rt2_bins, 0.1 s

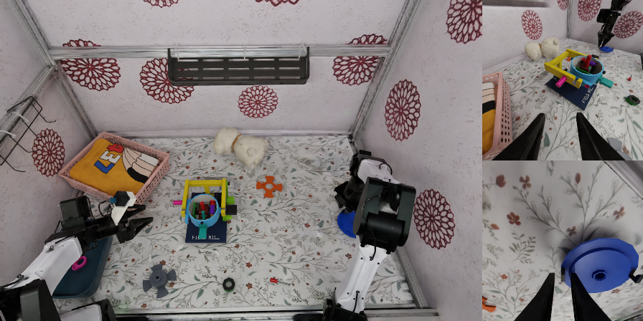R 360 -425 43, 1 0 -100, -86 -51 -1, 22. L 286 233 156, 54 -76 -37, -81 -58 0, 45. Camera -136 -55 900, 65 -1 -76, -2 -100 0

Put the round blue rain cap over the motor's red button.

0 128 128 128 128 128 128 192 128 128 128 128 128 128 122
